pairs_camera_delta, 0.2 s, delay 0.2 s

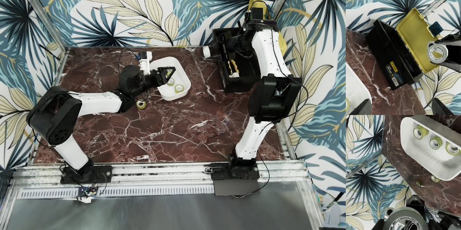R 147 -258 788, -78 2 63, 29 90 32, 45. L -18 -182 806, 77 -51 39, 47 4 -88, 67. Camera 842, 1 -47 -88

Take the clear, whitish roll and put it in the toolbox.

R: position x=+57 y=-6 z=+44 rotation rx=+8.6 ry=+14.9 rz=-15.8 grip=-12 | L: position x=-42 y=+28 z=+28 rotation rx=-0.5 ry=-16.4 rz=+5.1 grip=+1
